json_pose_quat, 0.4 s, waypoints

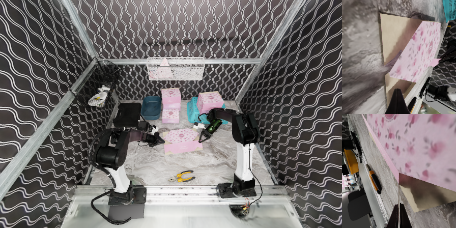R 291 -152 51, -47 64 -61, 39 -47 -79, 2. L 311 110 30, 6 -79 -61, 9 -61 79, 0. Camera -60 72 799, 63 -3 -78, -5 -100 0
{"right": {"position": [0.291, -0.152, 0.051], "rotation": [0.423, -0.848, -0.293, 0.129], "gripper": 0.002}, "left": {"position": [0.311, 0.110, 0.030], "rotation": [0.441, 0.896, 0.053, 0.005], "gripper": 0.000}}

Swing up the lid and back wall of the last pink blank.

{"right": {"position": [0.286, -0.152, 0.057], "rotation": [0.388, -0.853, -0.348, 0.003], "gripper": 0.000}, "left": {"position": [0.311, 0.102, 0.015], "rotation": [0.458, 0.888, 0.044, 0.016]}}
